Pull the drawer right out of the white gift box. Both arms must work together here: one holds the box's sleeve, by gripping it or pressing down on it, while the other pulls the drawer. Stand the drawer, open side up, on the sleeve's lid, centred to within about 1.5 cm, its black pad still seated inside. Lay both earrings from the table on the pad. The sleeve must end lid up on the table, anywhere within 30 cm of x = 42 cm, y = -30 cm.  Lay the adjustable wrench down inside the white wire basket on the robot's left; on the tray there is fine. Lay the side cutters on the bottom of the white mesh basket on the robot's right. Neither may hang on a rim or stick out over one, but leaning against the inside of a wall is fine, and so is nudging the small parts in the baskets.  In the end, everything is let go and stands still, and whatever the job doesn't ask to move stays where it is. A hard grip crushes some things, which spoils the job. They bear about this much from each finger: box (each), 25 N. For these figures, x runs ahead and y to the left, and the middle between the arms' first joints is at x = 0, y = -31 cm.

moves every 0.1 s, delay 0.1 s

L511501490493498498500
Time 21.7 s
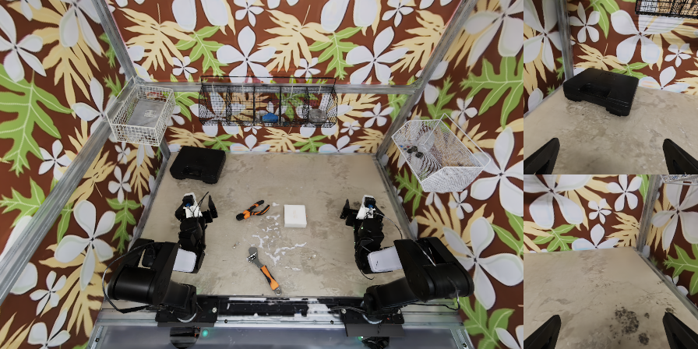C551 R601690366526516595597496474095 L440688368483510598598491518095

L522502480486496496500
L521501481487496496500
L516509479483493497500
L514521477476490498500
L516522477477491499500
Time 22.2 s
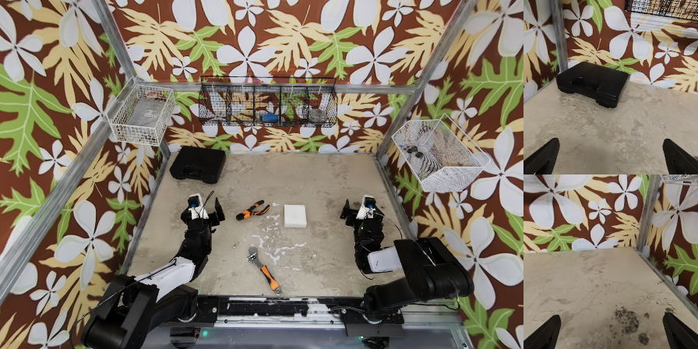C551 R601690366526516595597496474095 L449686361484520597598488518095

L515511474481490498500
L514513471480488499500
L513512471481488499500
L514508469482488499500
L512510467482487499500
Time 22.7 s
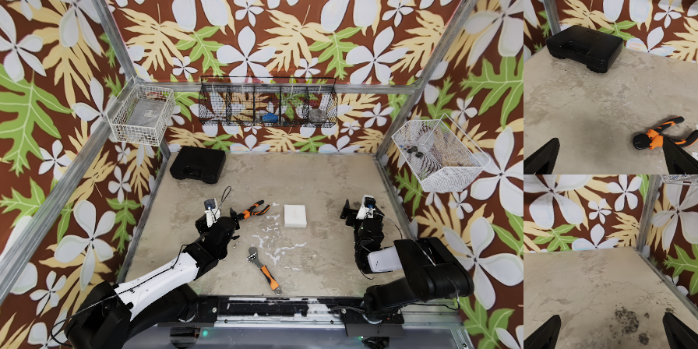C551 R601690366526516595597496474095 L463689352484542589597489523095

L512510467482488500500
L513508465483488500500
L512506465484487500500
L513505465485488500500
L514504465485488499500
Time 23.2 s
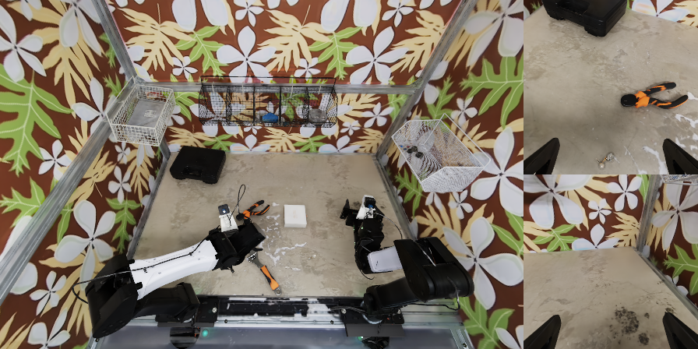C551 R601690366526516595597496474095 L475692340480562576594492532095

L515505464484489498500
L517505465483490498500
L518506464483490499500
L519507464482491499500
L519507464482491500500
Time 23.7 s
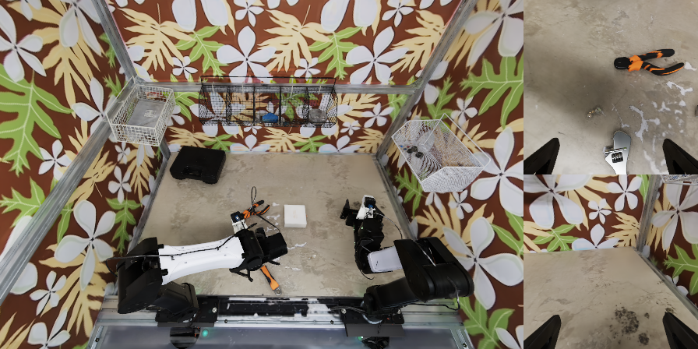C551 R601690366526516595597496474095 L488695327478577559591494541095

L519507464482492499500
L521507464482492500500
L520506465482493500500
L521507465481493500500
L520508464481493500500
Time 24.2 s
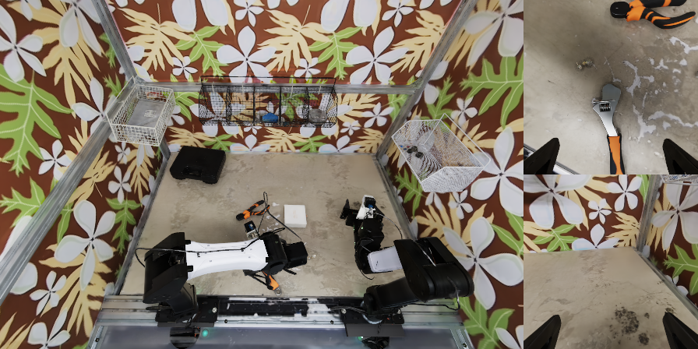C551 R601690366526516595597496474095 L500698317480588543588497548095

L518507466482494501500
L518509466482494501500
L517508468482494501500
L515507471483494501500
L508504477487496502500
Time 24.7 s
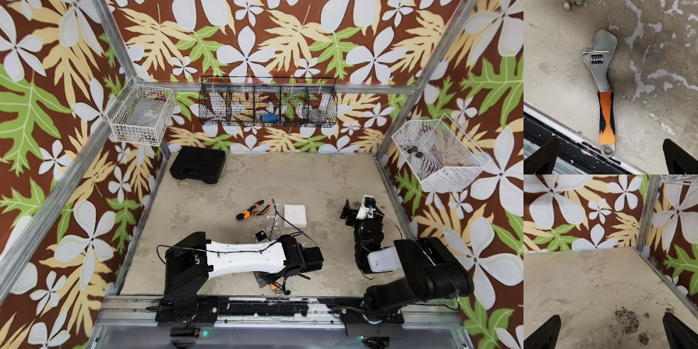C551 R601690366526516595597496474095 L512703305483596520585504553095

L505503480488496503500
L504503482490497503500
L504503484490497503500
L502503485492498503500
L502502487493498503500
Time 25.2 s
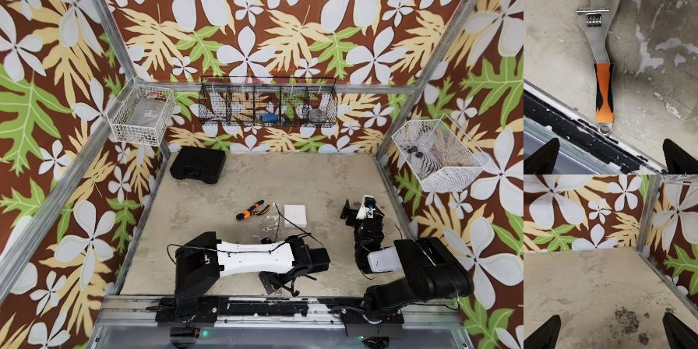C551 R601690366526516595597496474095 L516705300484598509583508555095

L502501488494498503500
L503501489494498503500
L503501490494498502500
L502501491495499502500
L500500493496499503500
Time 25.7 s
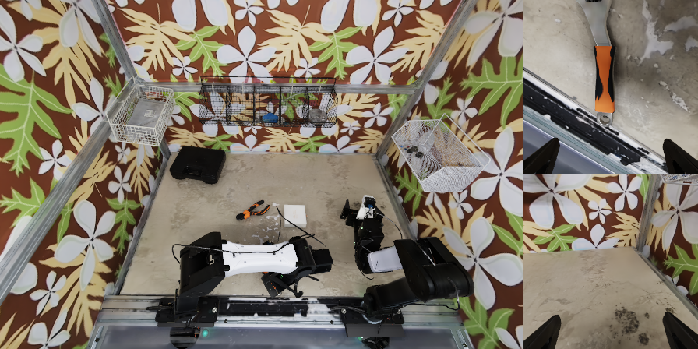C551 R601690366526516595597496474095 L518706297485599503582511556095

L499499495497499503500
L498498496498499503500
L496498497499500504500
L496498497499500504500
L496498497499500504500
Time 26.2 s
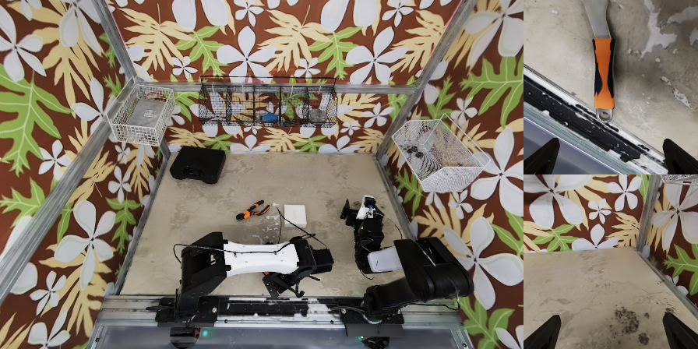C551 R601690366526516595597496474095 L520706296486599500582512556095

L495498497499500504500
L493499497499500504500
L494499498
L496500499
hold
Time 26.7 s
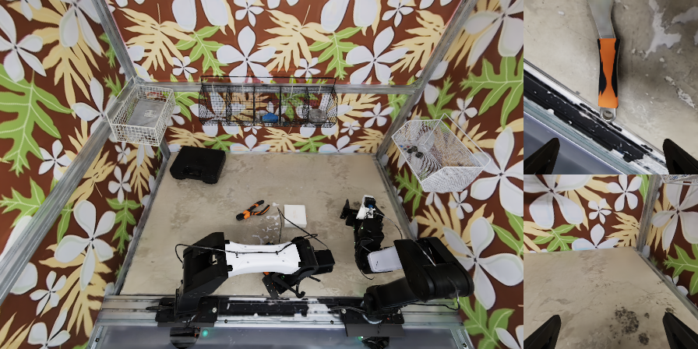C551 R601690366526516595597496474095 L518706295483598500582515556095

hold
hold
hold
L498511499500500499460
L494522497500501499460
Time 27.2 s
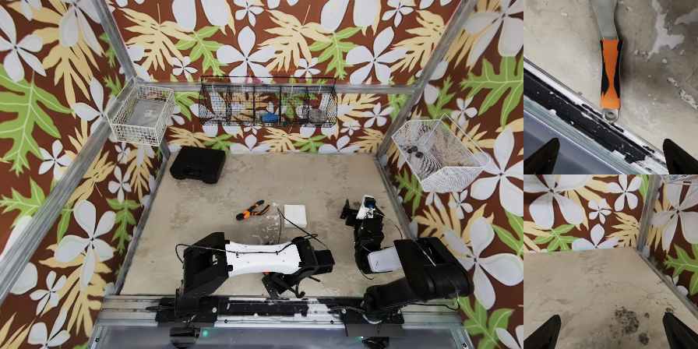C551 R601690366526516595597496474095 L518706295482598499581515556086

L494522497500501499473
L495524497500501499493
L501521499501501496500
L500523499501501497500
L500522500
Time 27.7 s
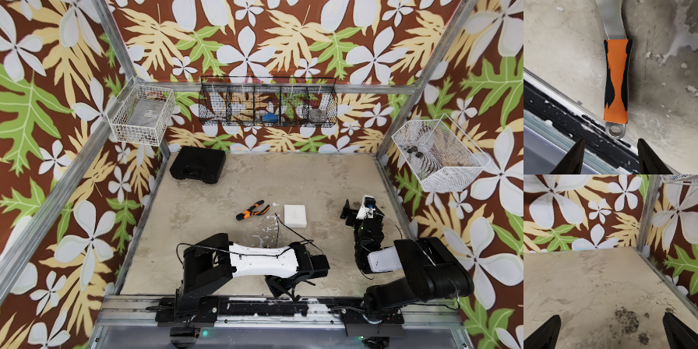C551 R601690366526516595597496474095 L515713294481598499582516555050

L502519501
L501517501
L500516501
L499514501
L498514502
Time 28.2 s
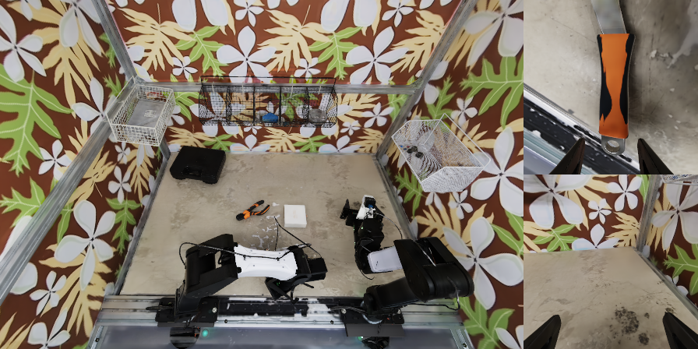C551 R601690366526516595597496474095 L516718294482598499582515555050

L498515501
L497513501
L498511502
L498507502
L498506502
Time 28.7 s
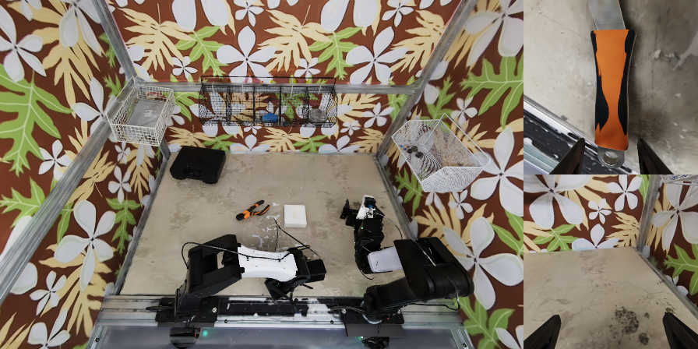C551 R601690366526516595597496474095 L516721294483598499582515555050

L497506502
L497505502
L497504502
L498503502
L499501502
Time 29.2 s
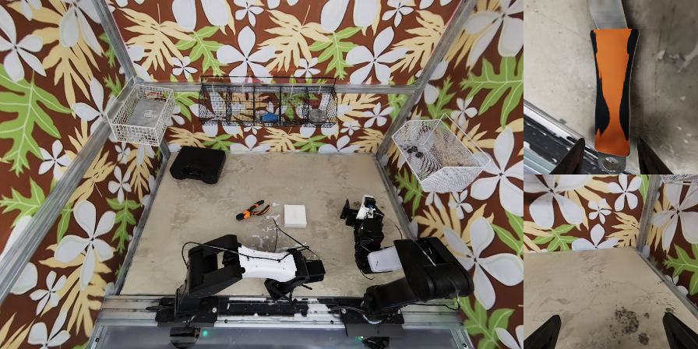C551 R601690366526516595597496474095 L515722294483599499582515555050

hold
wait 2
L500500501501500500495
L500500501501500500495
L499500501500500500492
L499500500500500500492
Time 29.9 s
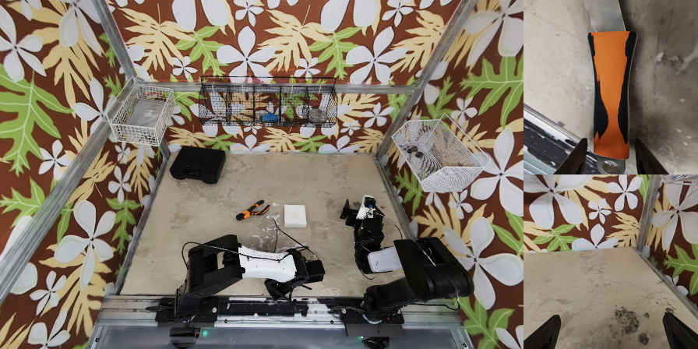C551 R601690366526516595597496474095 L515723294483599500582514555044

L500500499500500500492
L500499499500500500492
L500499500500500500492
L500499500500500500492
L500499500500500500492
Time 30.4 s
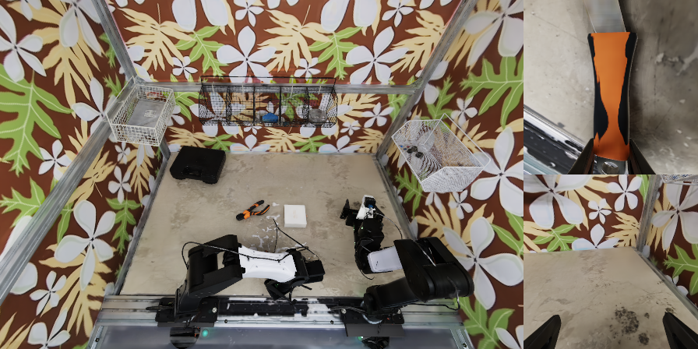C551 R601690366526516595597496474095 L515723294483599500582514555029

L500499500500500500492
L500499500500500500495
L500499500500500500495
L498488499502501502506
L496478497505503503500
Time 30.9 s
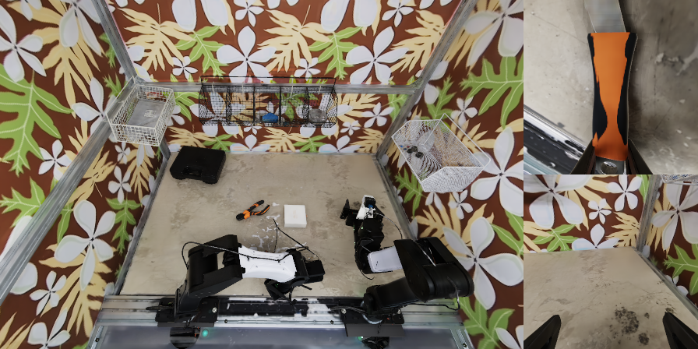C551 R601690366526516595597496474095 L515723294483599500582514555027

L492463499508504505500
L491450501512505506500
L488439508515505506500
L483435513517506507500
L476437520518506509500
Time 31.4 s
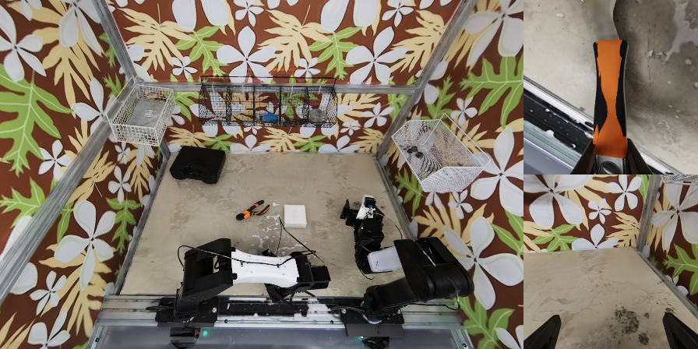C551 R601690366526516595597496474095 L514710293478597512586513550027

L471439524518506510500
L468442530518506510500
L467444534519507510500
L467446539519508510500
L468448544520509509500
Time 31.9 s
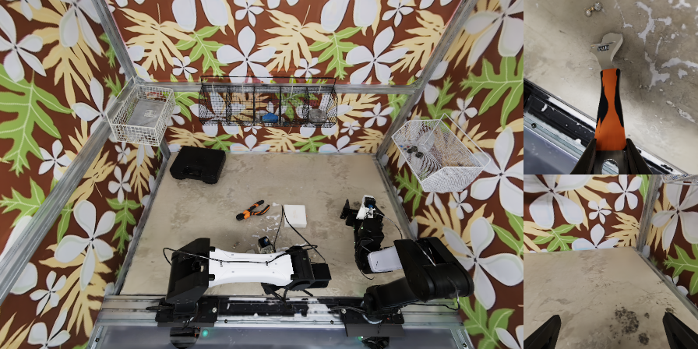C551 R601690366526516595597496474095 L507695300472592529588512546027

L475460536516507507500
L483470525512505505500
L490479514508504504500
L493483510506503503500
L494484509505502502500
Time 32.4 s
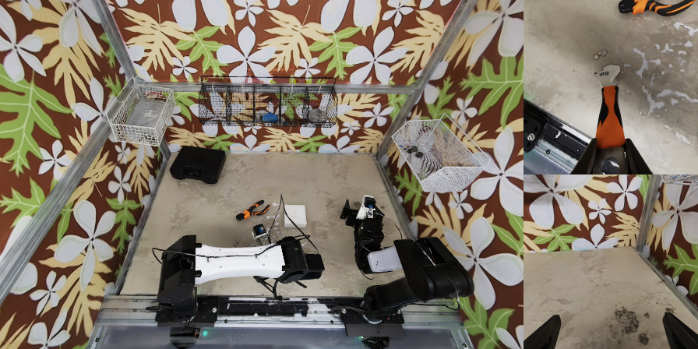C551 R601690366526516595597496474095 L501688308469586540589513543027

L495484509505502501500
L496485508505501500500
L497489506504501500500
L498493503
L499498501
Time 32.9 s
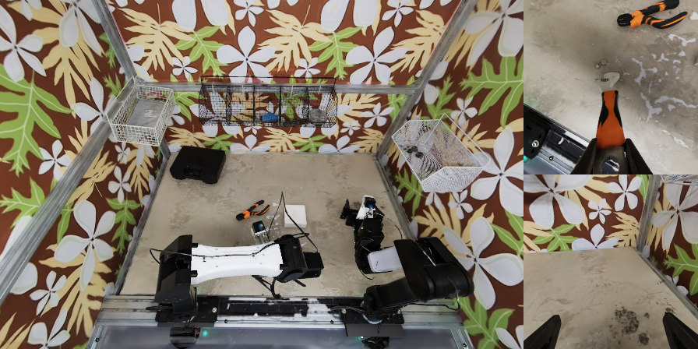C551 R601690366526516595597496474095 L500684310468584545590512541027

hold
hold
hold
hold
hold
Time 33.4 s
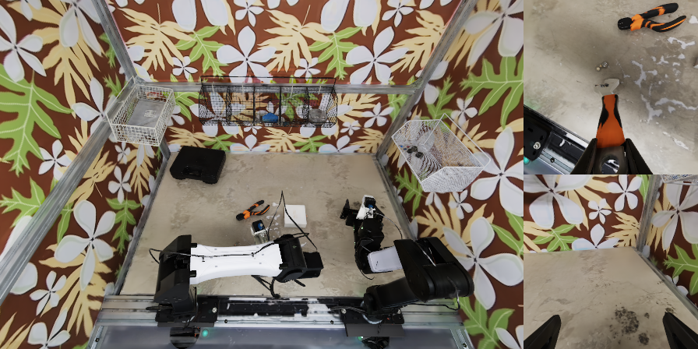C551 R601690366526516595597496474095 L499684310468583545590512541027

hold
hold
hold
hold
hold
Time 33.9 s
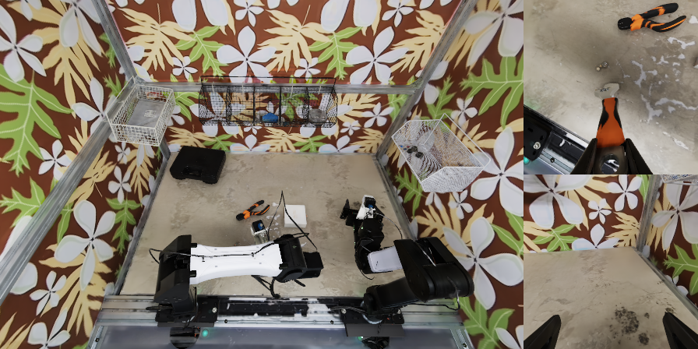C551 R601690366526516595597496474095 L499684310468583545590512541027

hold
hold
hold
hold
hold
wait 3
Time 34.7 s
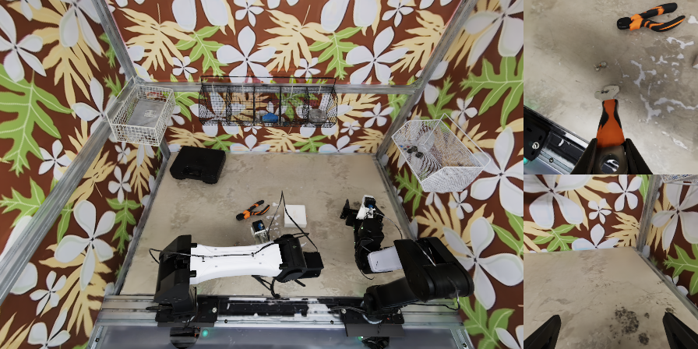C551 R601690366526516595597496474095 L500684311468583545590512541027

L489487514505503498490
L478474528512506496490
L467462542518508495490
L463456550522510496490
L464458553524510498490
L468461553524510499490
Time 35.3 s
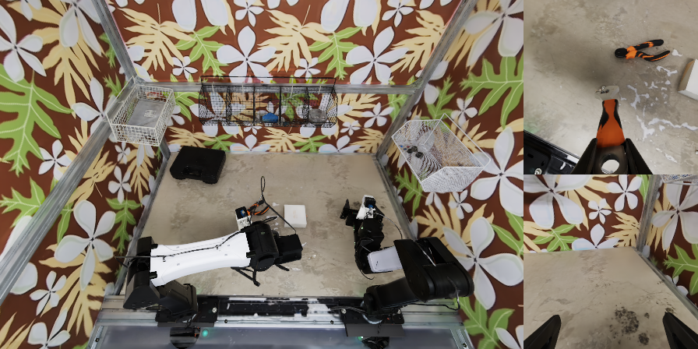C551 R601690366526516595597496474095 L487672323479578558592497538027

L470461554524510500490
L472459555525509500490
L474456555525508501490
L476453556526508501490
L478450556526507502490
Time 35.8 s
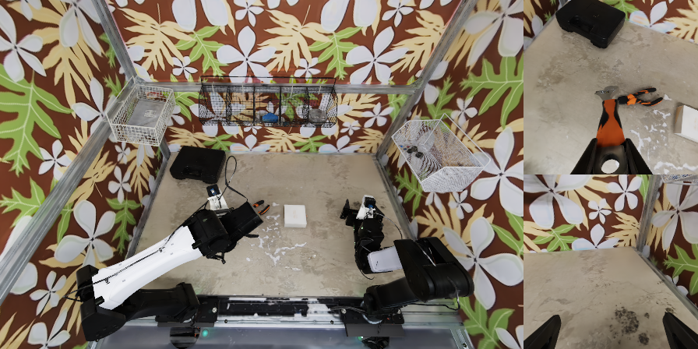C551 R601690366526516595597496474095 L471661338483566573594489532027

L479447557526506502490
L481443556526506502490
L484440556527506501490
L484436555528506502490
L484431554530506502490
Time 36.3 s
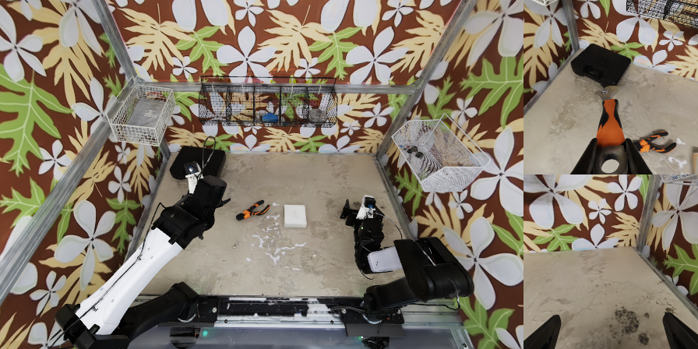C551 R601690366526516595597496474095 L454649355477550584595491531027

L495440542526507500490
L495435541527506502490
L492427542529506503490
L495432537527505501490
L489418537531503503490
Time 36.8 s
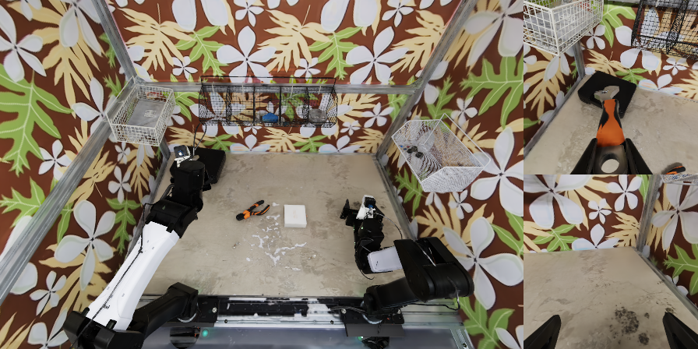C551 R601690366526516595597496474095 L444641367473538589595497530027

L500424527529505501490
L505430522527506499490
L496423524530504502490
L498429521528504501490
L489416527532503505490
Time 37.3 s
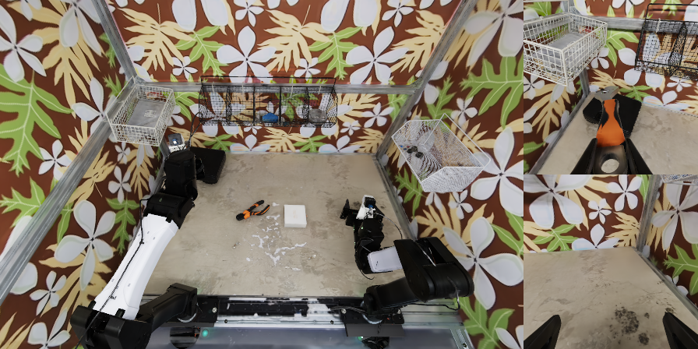C551 R601690366526516595597496474095 L439632375470527592595501531027

L496422520530504503490
L501427515528505501490
L497418517531504505490
L499424515529505504490
L500428513528504502490
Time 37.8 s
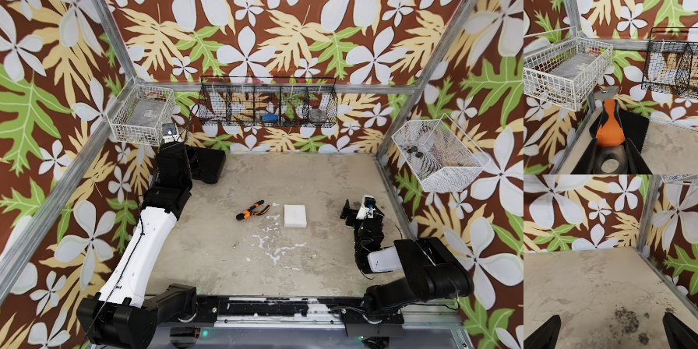C551 R601690366526516595597496474095 L435626380468518593595505531027

L505436506526505500490
L508440504524506499490
L508442503524506499490
L508442503523505498490
L506445502522504498490
